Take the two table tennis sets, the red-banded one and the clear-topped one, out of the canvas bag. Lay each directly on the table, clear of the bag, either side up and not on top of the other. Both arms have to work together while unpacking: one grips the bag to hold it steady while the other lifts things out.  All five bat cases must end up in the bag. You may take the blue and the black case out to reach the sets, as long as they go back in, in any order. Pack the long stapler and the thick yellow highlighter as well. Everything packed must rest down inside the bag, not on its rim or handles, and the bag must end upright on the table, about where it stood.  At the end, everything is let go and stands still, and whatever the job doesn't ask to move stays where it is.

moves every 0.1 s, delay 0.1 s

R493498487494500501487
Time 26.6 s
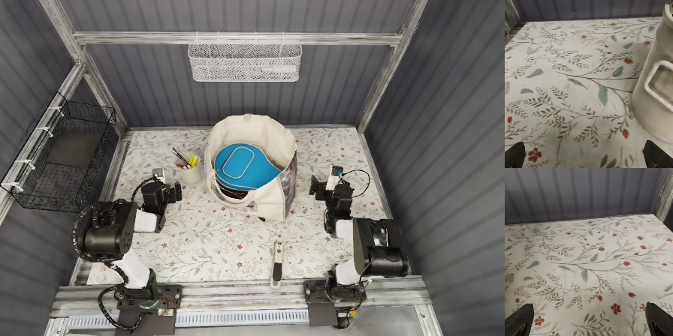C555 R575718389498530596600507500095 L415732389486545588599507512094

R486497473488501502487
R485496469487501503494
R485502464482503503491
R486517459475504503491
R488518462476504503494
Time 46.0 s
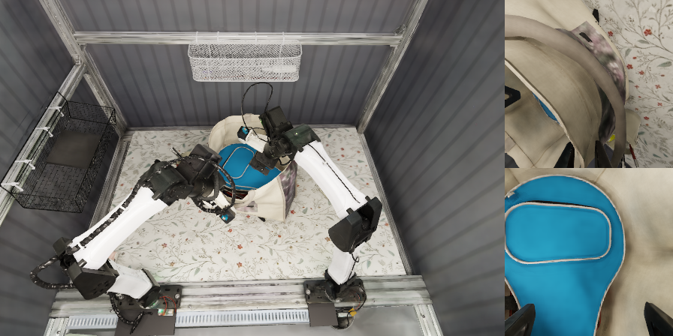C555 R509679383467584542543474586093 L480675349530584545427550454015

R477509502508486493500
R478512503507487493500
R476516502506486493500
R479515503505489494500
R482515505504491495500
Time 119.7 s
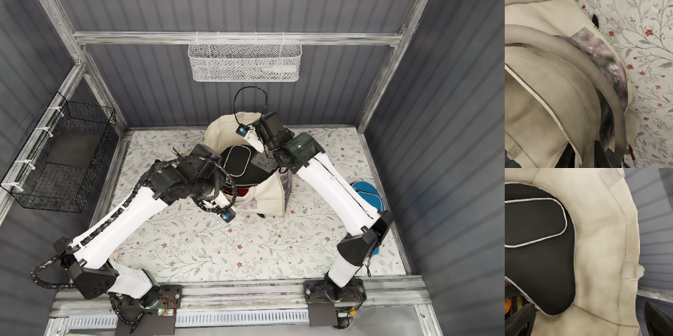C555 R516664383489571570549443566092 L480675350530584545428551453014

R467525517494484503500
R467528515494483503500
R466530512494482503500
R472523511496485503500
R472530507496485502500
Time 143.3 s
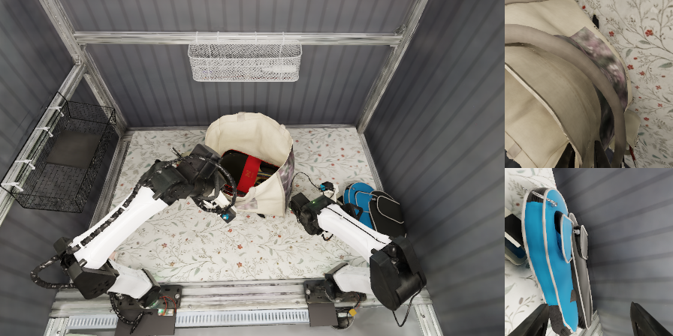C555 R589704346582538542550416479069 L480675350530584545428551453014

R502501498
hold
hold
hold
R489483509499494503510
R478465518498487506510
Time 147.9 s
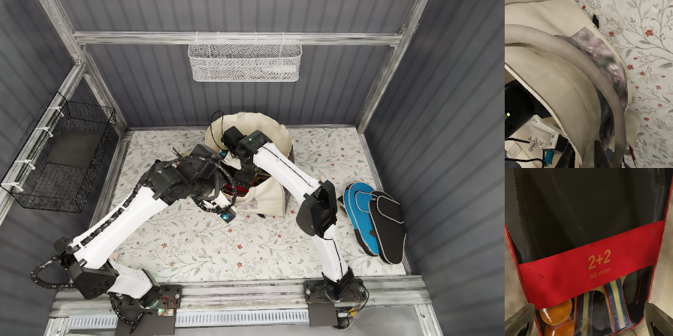C555 R503704381504596528544473586093 L480675350530584545428551453014

R475504498498494507500
R475506498497494506500
R476506498497495506500
R477504498498495506500
R477504497498495507500
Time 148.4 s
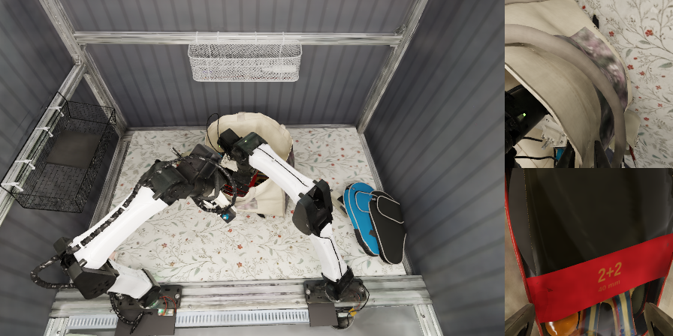C555 R500707381504596526542475587093 L480675350530584545428551453014

R478503497498495507500
R480502498498495507500
R482502498498496506500
R482500499498496506500
R482499499498496507500
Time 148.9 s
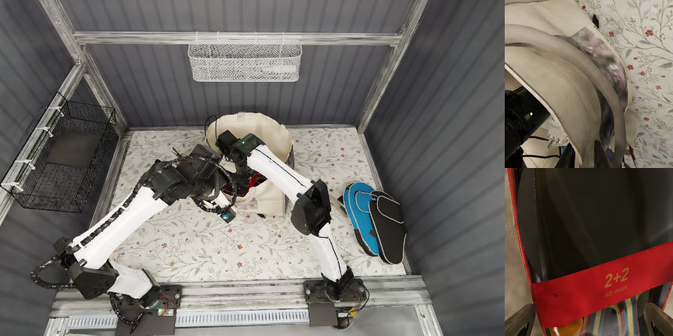C555 R499708380504597525541475588093 L480675350530584545428551453014

R482499499499496507500
R486499498499497506500
R490499499499498504500
R493498501500499503500
R496499502
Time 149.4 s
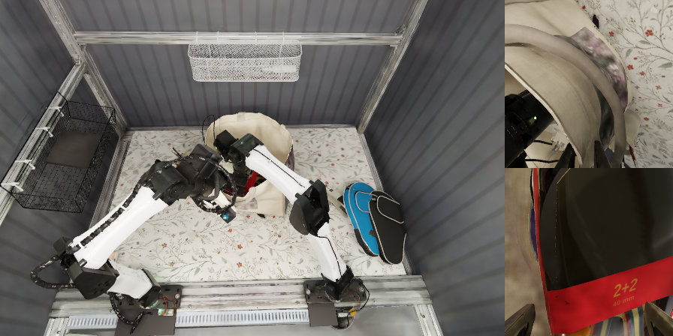C555 R495708379499597523539479590093 L480675350530584545428551453014

hold
hold
hold
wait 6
R501509500499498500500
R500516501498496501500
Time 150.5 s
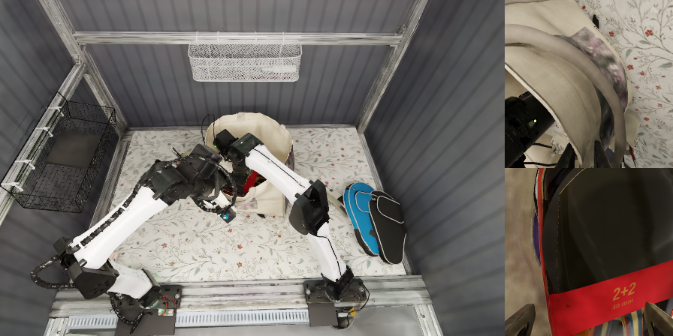C555 R494708380497597524539479590093 L480675350530584545428551453014

R500523501498495502500
R499520502499494503500
R497509503500496504500
R499504507503497503500
R501506510506498501500
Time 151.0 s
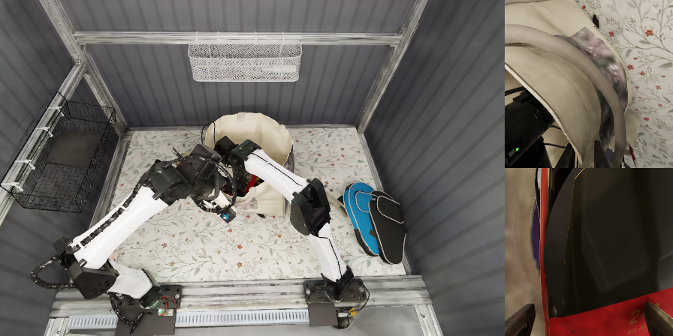C555 R494716379498598521534481592093 L480675350530584545428551453014

R503505512509499499500
R505503515510501498500
R506502515511502496500
R506502513508502497500
R508500512508503496500
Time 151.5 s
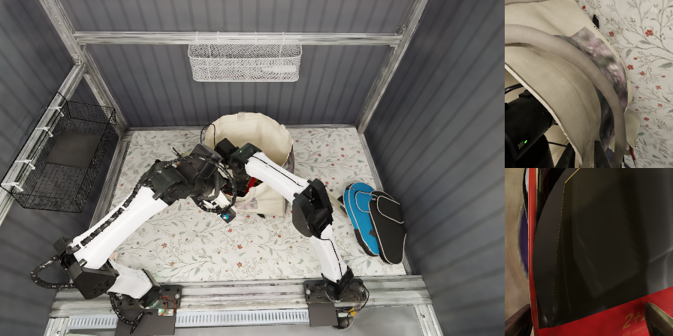C555 R494717381498596529532473591093 L480675350530584545428551453014

R510498512508504496500
R511497511509504495500
R510497508507504496500
R510496507506504497500
R509495507505503498500
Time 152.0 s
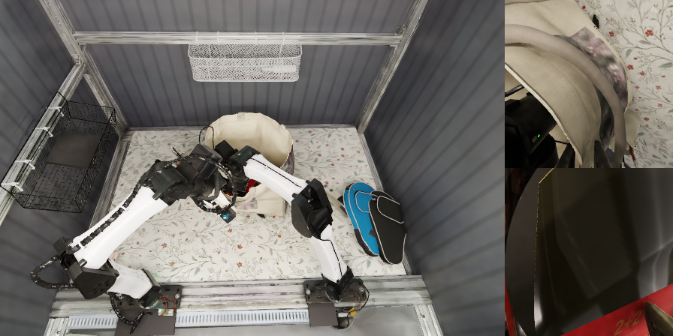C555 R495718383502593536532466588093 L480675350530584545428551453014

R509495506504503498500
R509495506504503499500
R509495506504503499500
R509494506504503499500
R508494505503503499500
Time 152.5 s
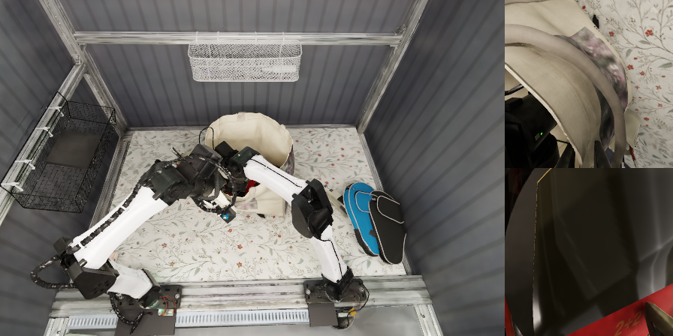C555 R495718384502593537532464588093 L480675350530584545428551453014

R508494505503503499500
R507495504502503499500
R506495504502502499500
R506495504
R505495503
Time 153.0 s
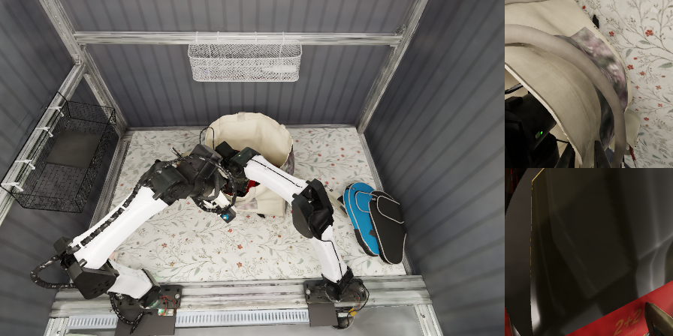C555 R495718384503592538533463587093 L480675350530584545428551453014

R504496503
R504496502
R503496502
R503496502
R503496502
R503496502
R503496502
R503496502
R502497501
R502497502
R502497502
R502497502
R501497502
R501497502
R501497502
R500498502
R500498501
R500498501
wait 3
R502498503505502498500
R504497506509504496500
R504492505510503496500
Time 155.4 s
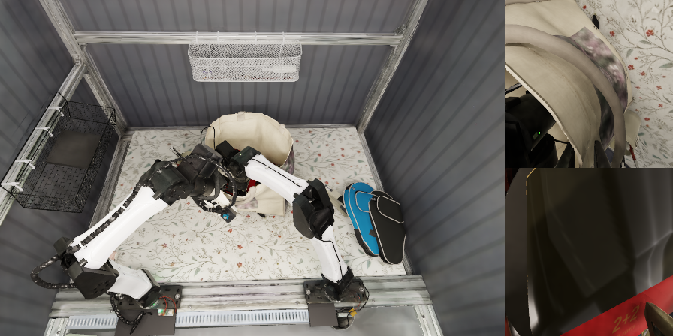C555 R497717385505592540534461586093 L481675350530584545428551453014

R502489503511502497500
R499486501511500499500 L498500498
R496484501511499501500 L497501498
R496482502510499501500 L497501498
R495482503510498501500 L497501498
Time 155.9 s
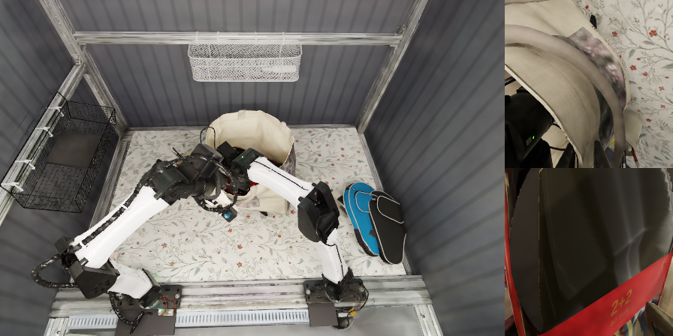C555 R499711385507588548534453581094 L481675351531584545429552453014

R495482504510498501500 L497501498
R495481505511498501500 L497501498
R495480506511498501500 L497501498
R495480508511499501500 L497501498
R496480510510499501500 L498501498
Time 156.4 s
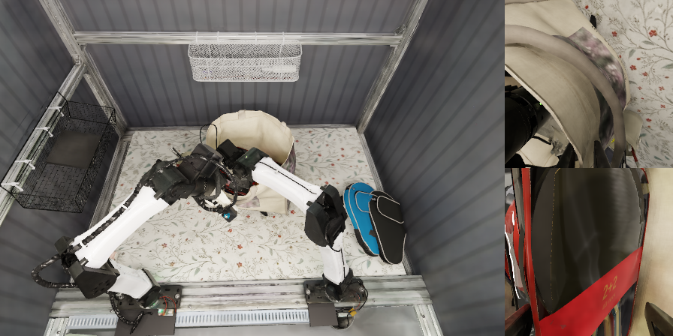C555 R499703384504584554534448578094 L481675350531584545428552453013

R497480512510499501500 L498500498
R497478514510498501500 L498500498
R498474517510498502500
R500473520510498502500
R502472523510499503500
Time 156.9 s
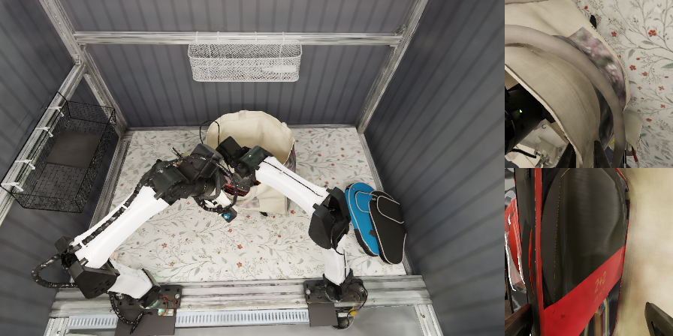C555 R500697384502581558532444577094 L481675350531584545428551453013

R504475526510500503500
R506479528509500502500
R504488525507500501500
R501498521505501500500 L500498499
R497509516 L500498499
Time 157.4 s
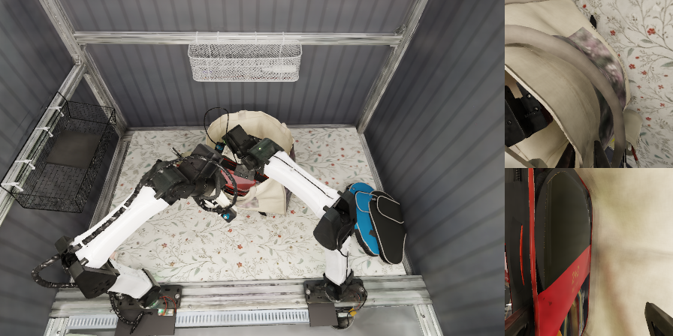C555 R504684390500575566534438570094 L481676350530584545427551454013

R484521505497496501500 L500498499
R466526494494490504500 L503499502
R457528490492488506500 L505499504
R461529490491489506500 L505499504
R469528492491491506500 L505499504
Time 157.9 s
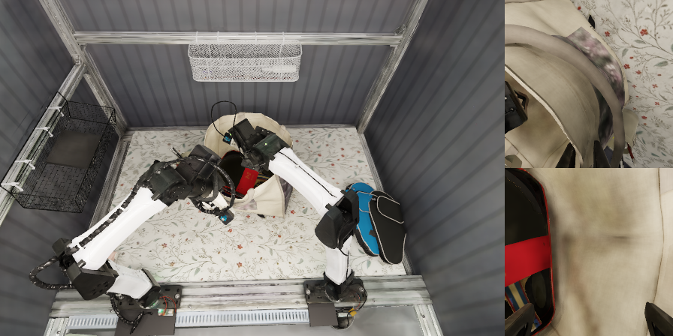C555 R509681395508569572535430563094 L479676349529585544426549453013

R480522494491493506500 L505499504
R487513495493495506500 L505499504
R490505495495496505500 L505499504
R493503497497497504500 L505499504
R496501498498499503500 L505499504
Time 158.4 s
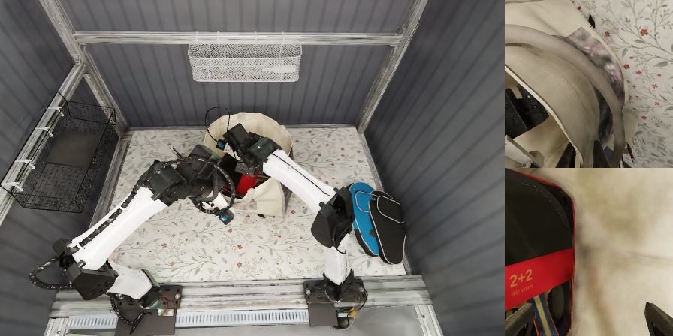C555 R503688394502574567533436570094 L479676349529585544426549453013

L504499504
L504499504
L504499503
R502499500 L504499503
R502499500 L503499503
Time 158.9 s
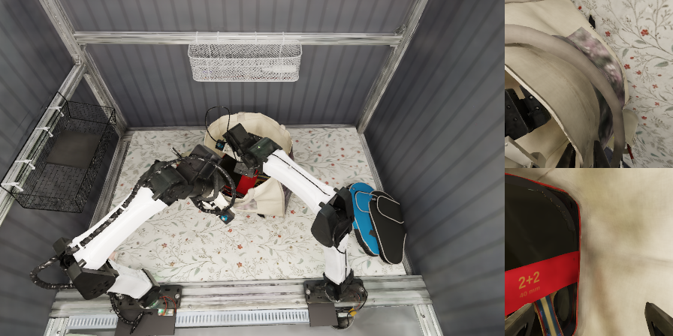C555 R502688393499575566533438571094 L480676349529585544427549453013

R502499500 L503499503
L503499503
L503499502
L503499502
L503499502
L503499502
L502499502
L502499502
L502499502
L502499502
L502499501
L502499501
hold
R495510492493499500500
R490519485486498501500
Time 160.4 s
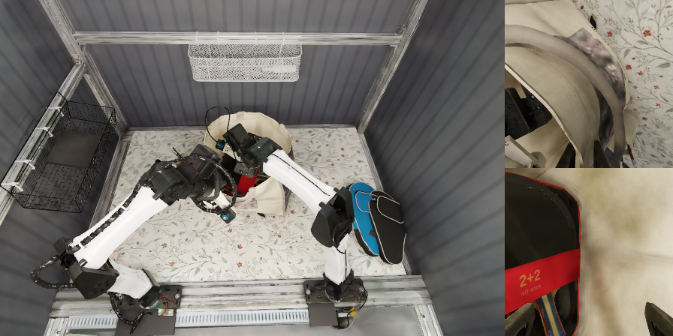C555 R503688393500575566534438571094 L480676349529585544428550452013

R485528479479497502500
R481536475475496504500
R481540471473496504500
R482541469472496504500
R483539471473497504500
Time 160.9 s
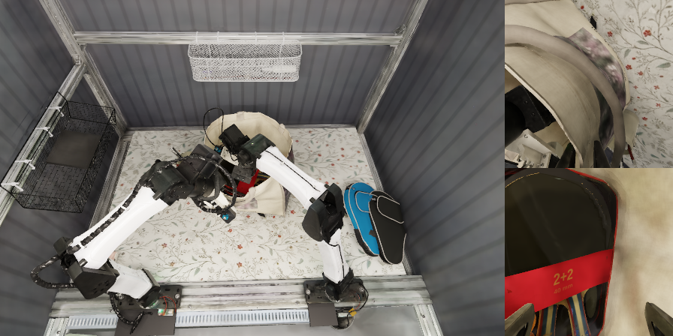C555 R499697388498588548533455583094 L480676349529585544428550452013

R484538473473498504500
R488536478479497503500
R491534483483496503500
R494531487489495503500
R495532492492494503500
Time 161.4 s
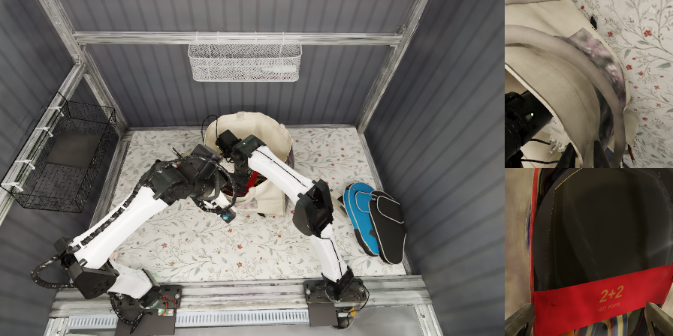C555 R495710381496596527532476592094 L480676350529585544428550452013

R495525496495495503500
R495515502500496503500
R495511505504498502500
R496510503503497502500
R497510505506499499500 L498501498
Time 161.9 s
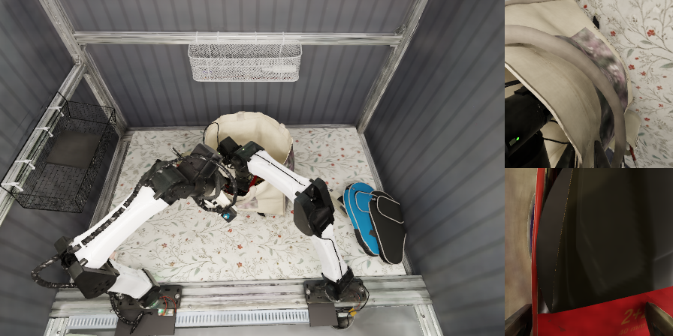C555 R496717380496597524531478593094 L481675350530584545428551452014

R499511506509500496500 L498501497
R502508507512501494500 L498501497
R504506508514503493500 L498501497
R504503508512503495500 L498501497
R505501508511504496500 L498501497
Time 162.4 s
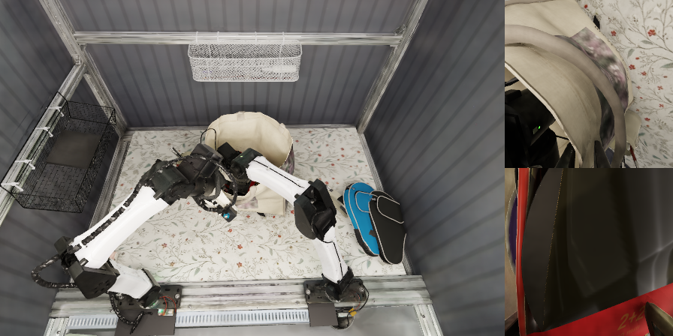C555 R496719382501593537530464589094 L481675350530584545429551452014

R506498508511503496500 L498501498
R505498507509503497500 L498501498
R505498507507502497500 L498501498
R504499506504502498500 L498501498
R504500506503502499500 L498501498
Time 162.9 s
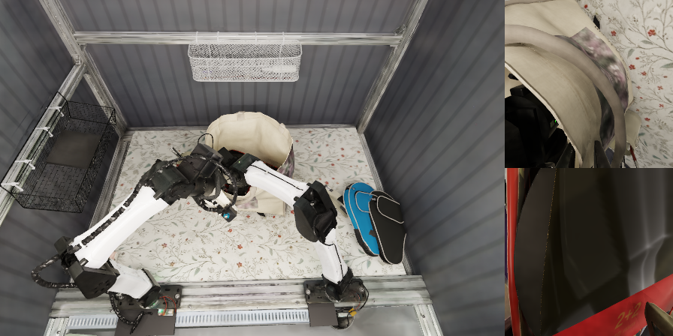C555 R496718383505590544529457585094 L481675350530584545429551452014

R504500505503502499500 L498501498
R504500505503501499500 L498501498
R503500505503501499500 L498501498
R503500505503501499500 L498501498
R503499504 L498501498
R503500504 L498501498
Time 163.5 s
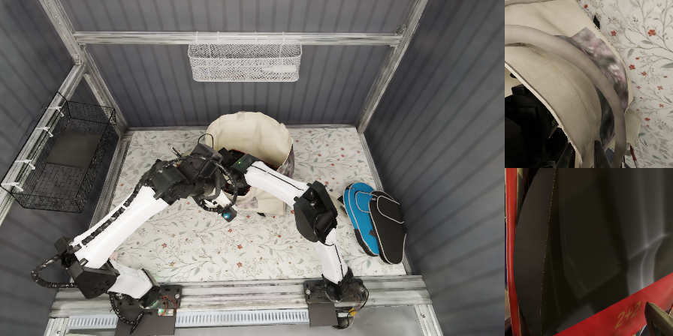C555 R496718383505589546530455584094 L481675350530584545429551452014

R503500503 L498501498
R502500503 L498501498
R502499502 L498501498
R502500502 L498501498
R502500502 L498501498
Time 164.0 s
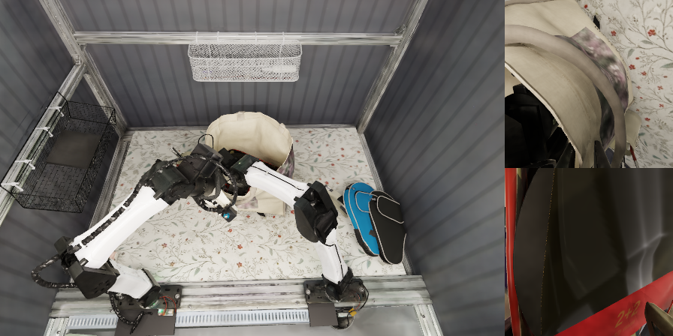C555 R496718383505588546530454584094 L481675350530584545429551452014

R502500501 L498501498
L498501498
L498501498
R502500503 L498501498
R503501506 L498501498
R504500508 L498501498
R505499509 L498501498
R504496508 L498501498
R503493508501500501500 L499501499
R503489507502499501500 L499501499
